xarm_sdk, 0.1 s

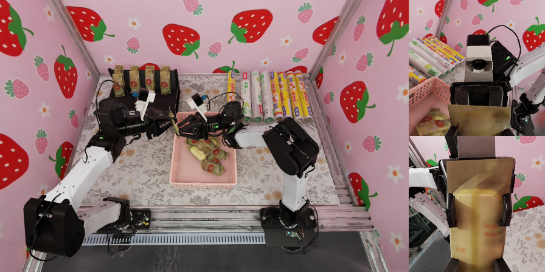R 245 88 243, -28 95 11, 83 30 -47, 31. L 263 109 287, 29 -95 -10, -85 -30 44, 32. Camera -167 -3 889, 51 1 -86, -1 -100 -1
right.set_servo_cartesian([244.7, 88.3, 242.9, -77.1, -61.2, 5.2])
right.set_gripper_position(285)
left.set_servo_cartesian([262.7, 108.7, 286.8, 102.9, -63.2, 5.4])
left.set_gripper_position(291)

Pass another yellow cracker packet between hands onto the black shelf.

right.set_servo_cartesian([244.7, 88.3, 242.8, -77.2, -61.1, 5.3])
right.set_gripper_position(551)
left.set_gripper_position(270)
